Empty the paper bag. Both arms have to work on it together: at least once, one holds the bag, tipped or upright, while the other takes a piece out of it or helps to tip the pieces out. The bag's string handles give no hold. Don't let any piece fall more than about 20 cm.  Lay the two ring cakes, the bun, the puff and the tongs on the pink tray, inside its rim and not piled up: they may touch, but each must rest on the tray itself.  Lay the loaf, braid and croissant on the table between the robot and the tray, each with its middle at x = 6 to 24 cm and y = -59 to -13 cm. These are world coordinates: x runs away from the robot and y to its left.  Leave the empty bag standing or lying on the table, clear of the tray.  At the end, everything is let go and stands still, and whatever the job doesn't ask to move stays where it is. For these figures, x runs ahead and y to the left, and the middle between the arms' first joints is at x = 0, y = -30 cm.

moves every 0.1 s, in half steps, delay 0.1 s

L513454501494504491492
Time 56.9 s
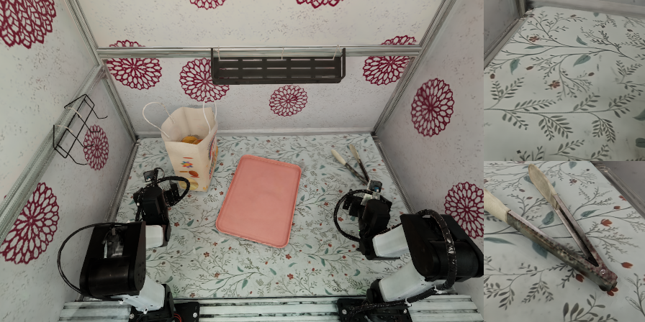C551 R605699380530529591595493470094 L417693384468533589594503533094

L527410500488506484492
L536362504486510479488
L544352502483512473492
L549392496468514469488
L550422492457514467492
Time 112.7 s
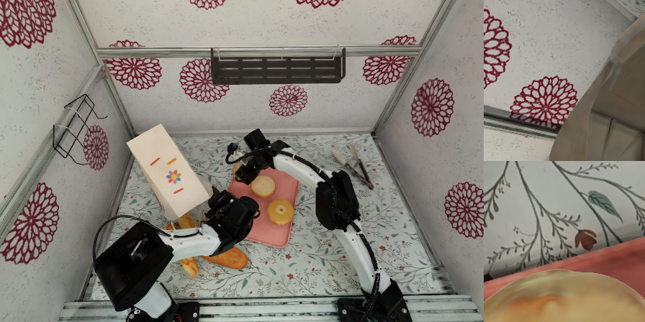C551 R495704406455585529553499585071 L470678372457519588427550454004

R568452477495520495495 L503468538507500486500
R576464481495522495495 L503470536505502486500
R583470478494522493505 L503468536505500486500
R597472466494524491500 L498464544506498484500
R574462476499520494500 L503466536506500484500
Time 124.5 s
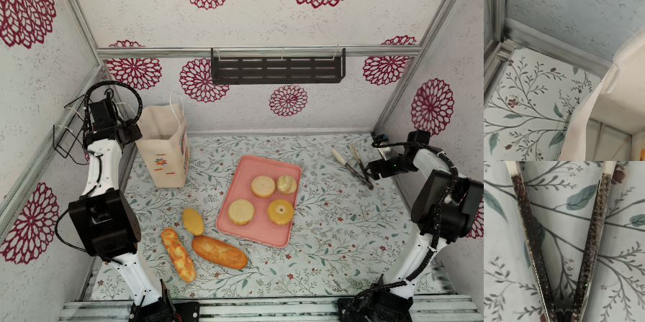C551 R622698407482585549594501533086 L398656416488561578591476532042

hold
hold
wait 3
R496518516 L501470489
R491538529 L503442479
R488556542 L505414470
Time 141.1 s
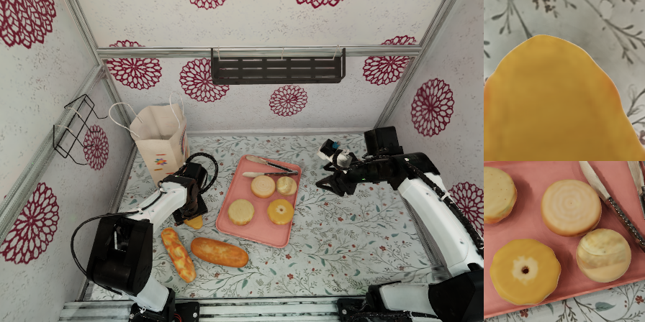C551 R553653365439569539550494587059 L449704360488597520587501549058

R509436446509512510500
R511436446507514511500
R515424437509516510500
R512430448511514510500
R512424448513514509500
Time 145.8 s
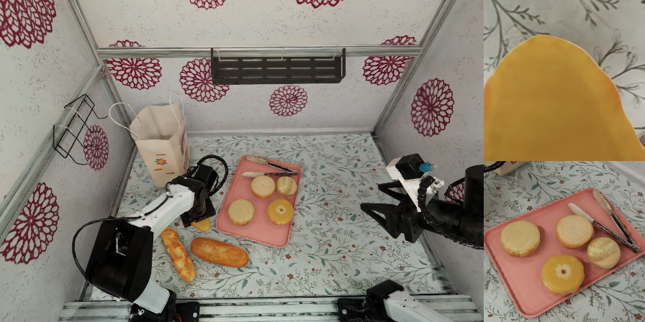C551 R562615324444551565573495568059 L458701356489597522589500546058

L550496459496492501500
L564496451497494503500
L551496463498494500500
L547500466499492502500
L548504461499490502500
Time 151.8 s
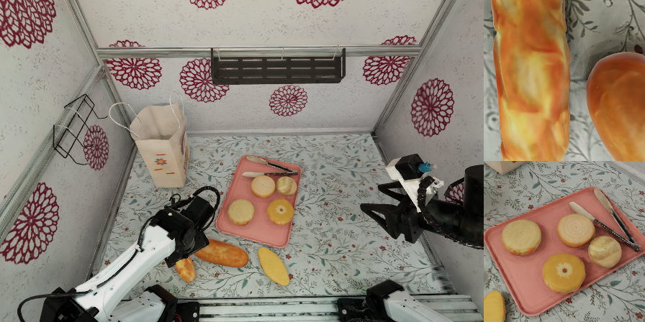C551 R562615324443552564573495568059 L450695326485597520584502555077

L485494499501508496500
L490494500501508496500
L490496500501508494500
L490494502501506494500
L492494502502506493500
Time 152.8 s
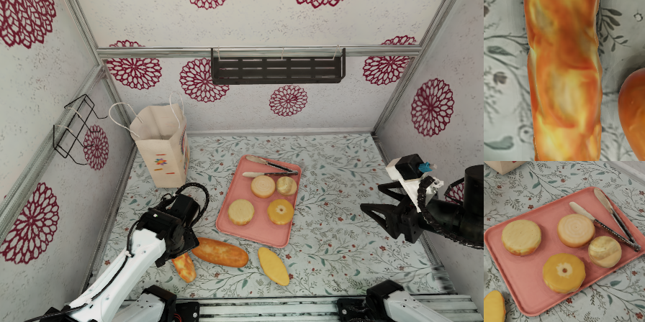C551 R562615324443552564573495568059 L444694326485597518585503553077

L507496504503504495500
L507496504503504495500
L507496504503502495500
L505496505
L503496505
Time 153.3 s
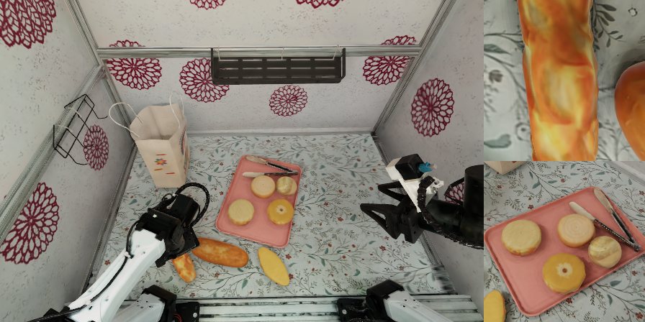C551 R562615324443552564573495568059 L445694325487597519586502551077

L501496506
L501496504
L501496504
L500496502
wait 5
L483518516502496500510
L466538531502494500510
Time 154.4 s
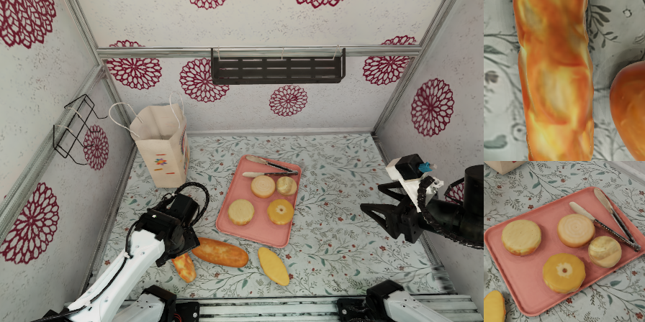C551 R562615324443552564573495568059 L445694326488597520586501552079

L452558541500494500506
L468556528
L474562529498504500507
L475568533502504500507
L471572532
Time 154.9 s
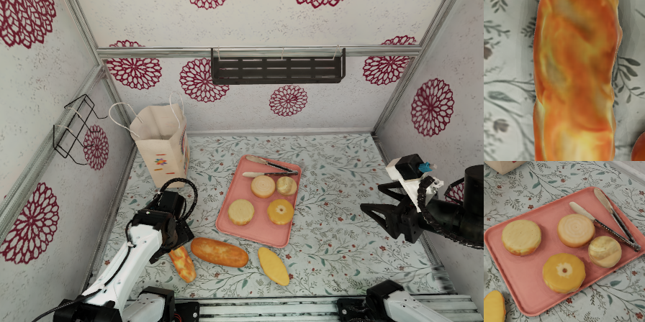C551 R562615324443552564573495568059 L437702332486597518582501557092

L478582528
L490586525504506499500
L504572516504506499500
L511552512506504499500
L522526507508502498500
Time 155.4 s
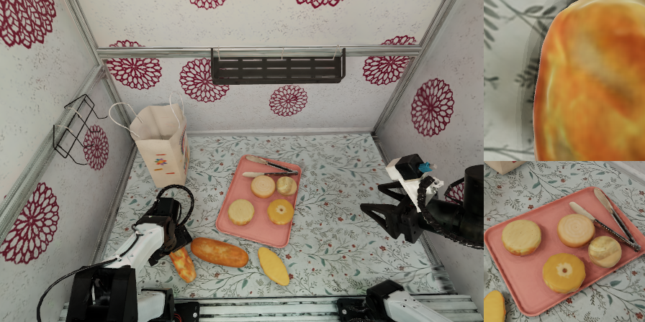C551 R562615324443552564573495568059 L433716335486598517582502558093

L529518499
L534516488
L532516480
L512514474496496501495
L491514473497494503495
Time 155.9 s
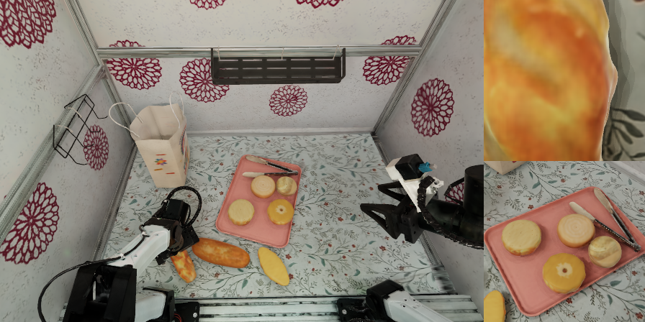C551 R562615324443552564573495568059 L439717336488597521583498555093

L486512475497494503490
L488512476495496503490
L491512480495498503490
L491514480493498504490
L491514480493498504490
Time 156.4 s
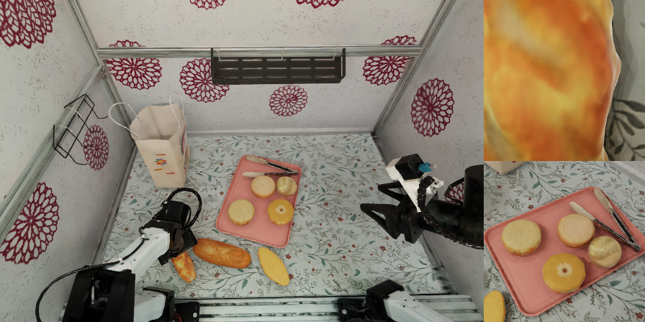C551 R562615324443552564573495568059 L439717336488597522583497556076

L491514480495498503490
L494512483495498503490
L493506489497498503490
L498500499499500502490
L498500500500500502490
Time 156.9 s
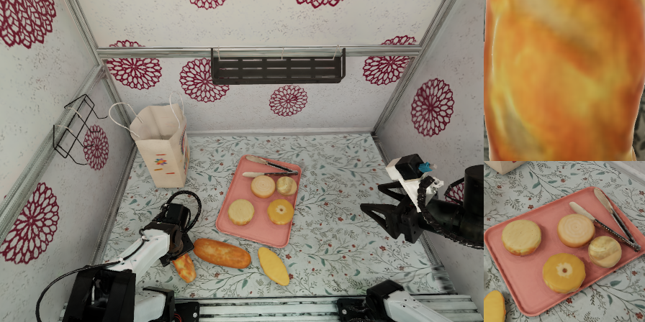C551 R562615324443552564573495568059 L438719333487597519583500556057

L498500500500500502490
L500500500500500500490
L500500500500500500490
L500500500500500500490
L500500500500500500495
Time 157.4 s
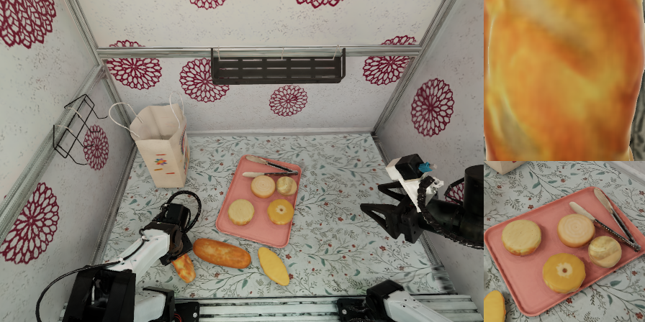C551 R562615324443552564573495568059 L438719333487597519582500557048

L502500500500500500495
L502474500500500500495
L502446500500500500505
L500420502
L502404508
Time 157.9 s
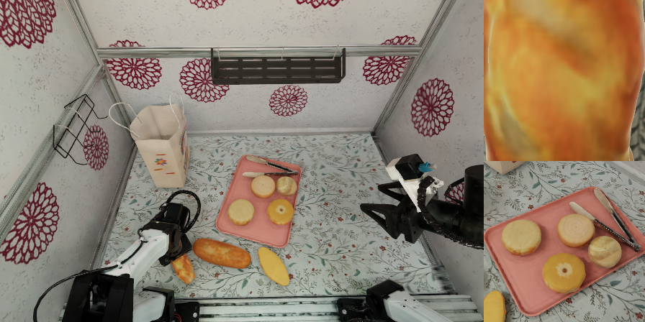C551 R562615324443552564573495568059 L438715332486597519582501557048

L500434500
L500466490
L499490488494500501500
L501492496
L501492504
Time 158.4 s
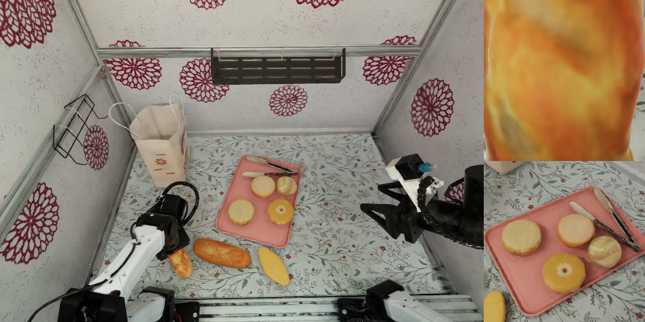C551 R562615324443552564573495568059 L438706332486597518582501557048

L501490506
L502490508
L502490508
L502494508
L501496504
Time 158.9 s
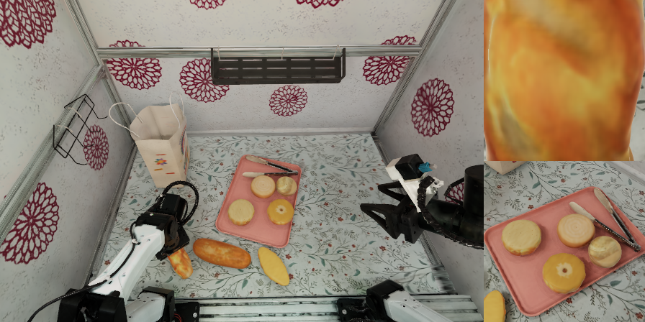C551 R562615324443552564573495568059 L438705333486597519582501557048

hold
hold
L530490503500510500500
L559480504500520500500
L579472503500528498500
L580480499496524501500
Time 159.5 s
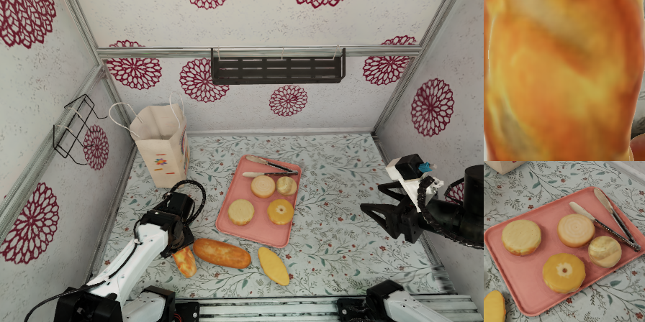C551 R562615324443552564573495568059 L444703334488597522587499550048

L579488495494518501500
L581496494494516501500
L550500496496506501500
L550502496497504503500
L559504498497504503500
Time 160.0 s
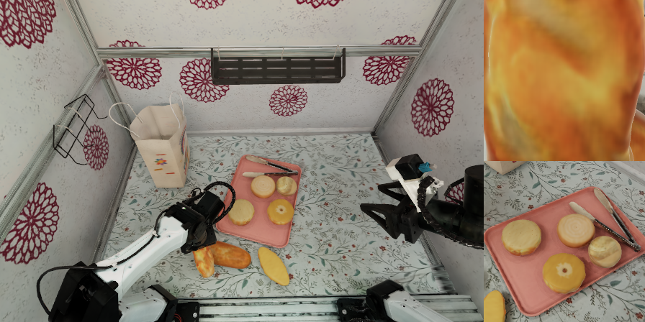C551 R562615324443552564573495568059 L460699334492597523594499535048

L578506499497508503500
L556506501
L554506503500502502500
L563506503500504502500
L581506505500510502500
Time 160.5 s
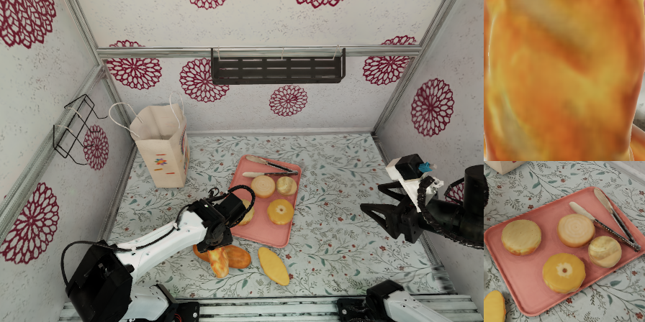C551 R562615324443552564573495568059 L473699335493597522596501530048

L558508502500506500500
L557506505500506500500
L563506503499506502500
L581508503499510502500
L557510498499508502500
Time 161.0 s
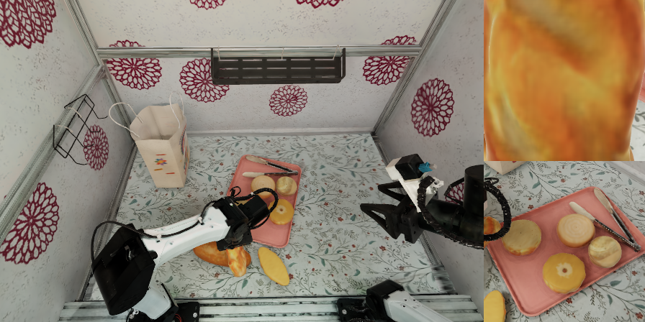C551 R562615324443552564573495568059 L489699336495597524597500522048

L551510498499506504500
L558508500499508504500
L579510501497512505500
L555512499497508505500
L551512498497508505500
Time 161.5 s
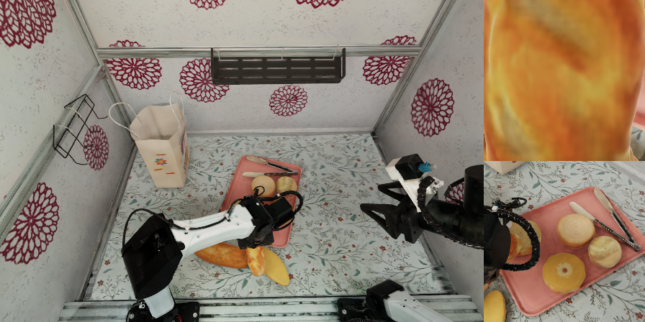C551 R562615324443552564573495568059 L504699337498597525599498515048

L555512497496510507500
L574512498497512505500
L552514495497510505500
L548516494496510507500
L553514497496510507500
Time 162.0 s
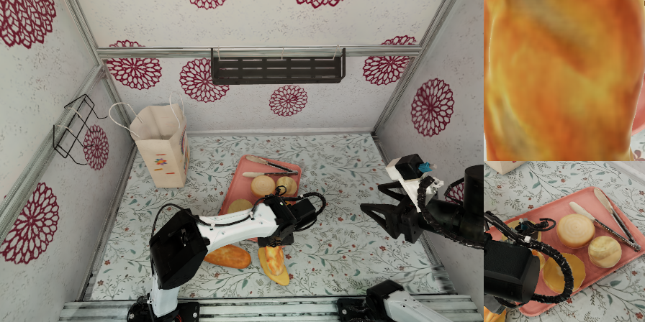C551 R562615324443552564573495568059 L518699337500597525600498508048

L574514498496514507500
L550516494496512507500
L546518493496512509500
L550518492495514512500
L569518495496516509500
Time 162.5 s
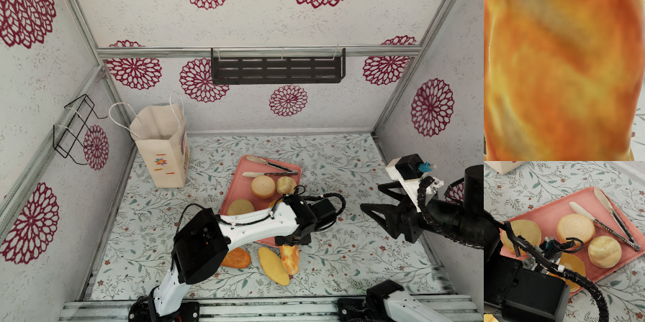C551 R562615324443552564573495568059 L532698338502597525600498503048

L548520492496514509500
L537538491495514512500
L535552493495514514500
L545558497495514512500
L527580493496512509500
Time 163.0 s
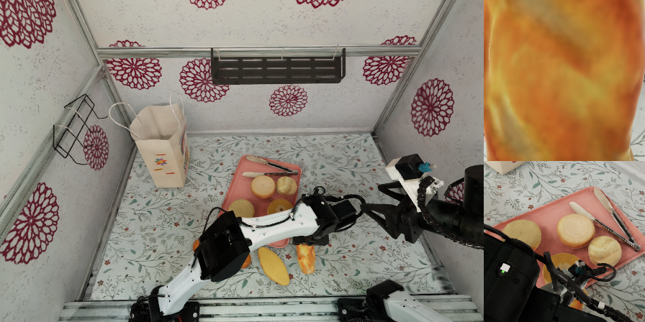C551 R562615324443552564573495568059 L545701339503597525600498496048

L506592492496508509500
L494588493496506507500
L497584497497504505500
L498580499497504505500
L497560497497504505500
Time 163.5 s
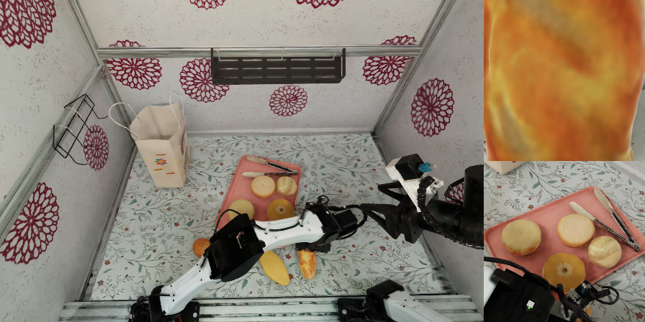C551 R562615324443552564573495568059 L548713339502597524600500493048

L495546497497504505500
L493534496497504505520
L490532494498504507520
L488530493496504507513
L486530493496504507500
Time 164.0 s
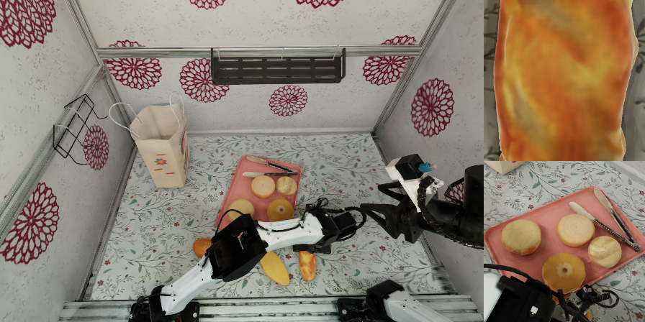C551 R562615324443552564573495568059 L549716339503597525600499493066

L486528493496504507500
L490522494497502505500
L497468495
L499416496
L483378488
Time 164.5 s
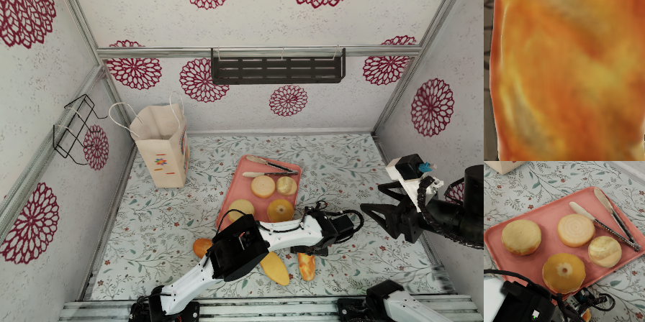C551 R562615324443552564573495568059 L547718338500597524600502492067

L466358479
L434376465
L422390459
L417416457
L422432458
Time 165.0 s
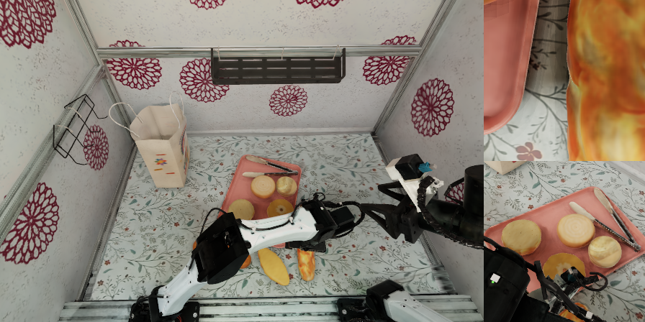C551 R562615324443552564573495568059 L539701334499597524600503491067

L428440460
L435442462501498494500
L457448476502498491500
L464454478502498491500
L466460479501496494500
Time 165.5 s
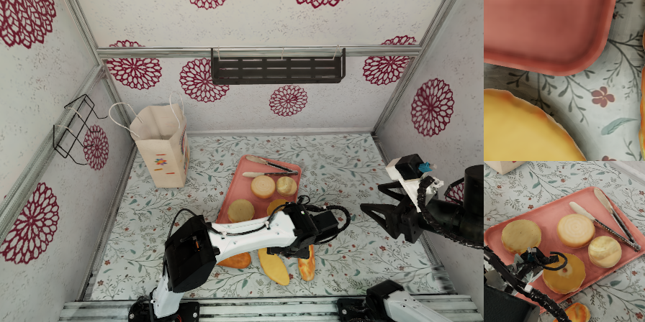C551 R562615324443552564573495568059 L526694328498597523599504490067

L466464479501496494500
L470460480501496494500
L471464482501496494500
L475466483501496494500
L476470485501496494500
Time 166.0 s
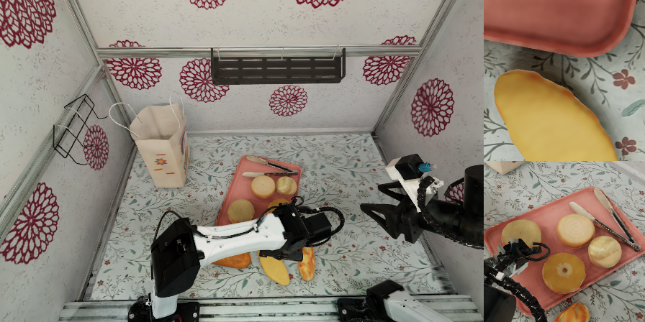C551 R562615324443552564573495568059 L520691325499597524599504490067

L478470487501496494500
L478470487501496494500
L478470487501496494500
L483474488
L487476491
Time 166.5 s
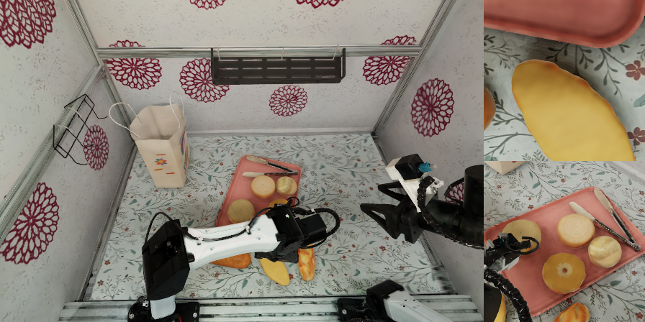C551 R562615324443552564573495568059 L517689324499597524599503490067

L492478494
L492478494
L492478494
L492480494
L494482493
L497488495
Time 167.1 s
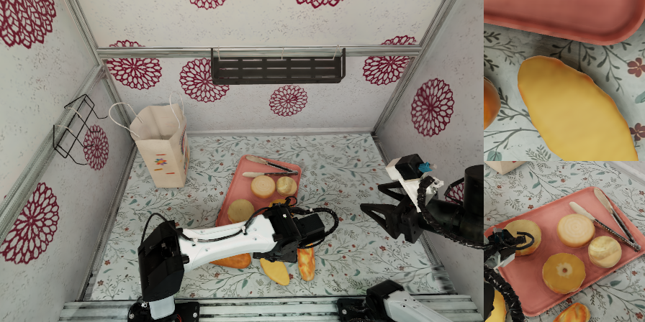C551 R562615324443552564573495568059 L516687323500597524600502491067

L499496496
hold
hold
hold
hold
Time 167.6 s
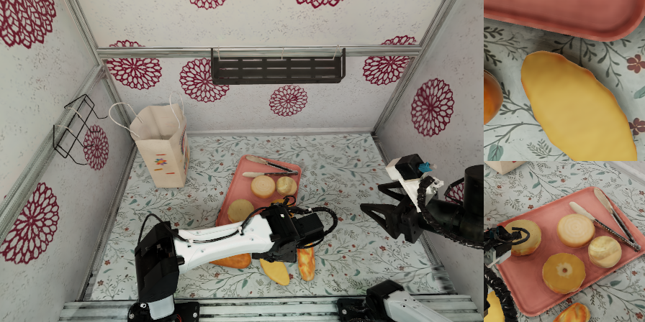C551 R562615324443552564573495568059 L516686323501597524600501492067

hold
hold
hold
hold
hold
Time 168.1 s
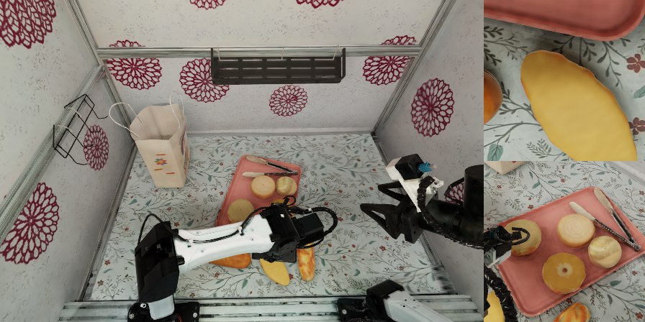C551 R562615324443552564573495568059 L516686323501597524600501492067

hold
hold
hold
hold
hold
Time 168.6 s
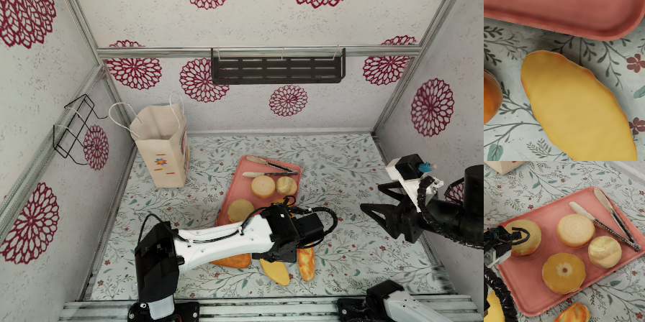C551 R562615324443552564573495568059 L516686323501597524600501492067

done
